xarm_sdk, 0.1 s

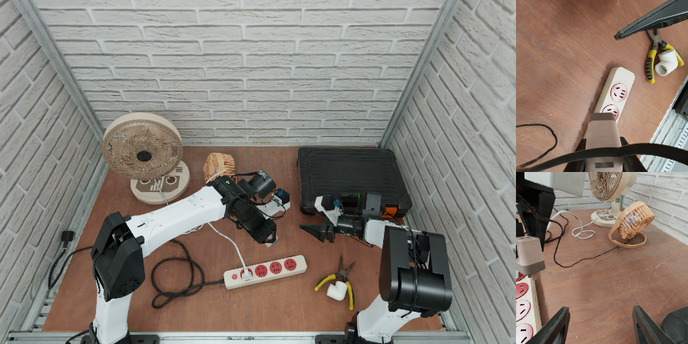R 328 -201 123, 33 91 -26, 94 -34 3, 57. L 260 -85 138, -3 -44 -90, -77 -57 30, 26. Camera -110 -55 881, 63 0 -78, 0 -100 0
right.set_servo_cartesian([327.7, -200.5, 122.7, 172.2, -75.0, 77.9])
right.set_gripper_position(539)
left.set_servo_cartesian([260.5, -85.2, 138.1, 161.6, -18.6, -47.6])
left.set_gripper_position(244)

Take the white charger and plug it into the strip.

right.set_servo_cartesian([320.9, -197.5, 118.3, 183.3, -76.1, 68.7])
right.set_gripper_position(542)
left.set_servo_cartesian([239.5, -87.7, 123.6, 170.4, -13.7, -59.5])
left.set_gripper_position(4)
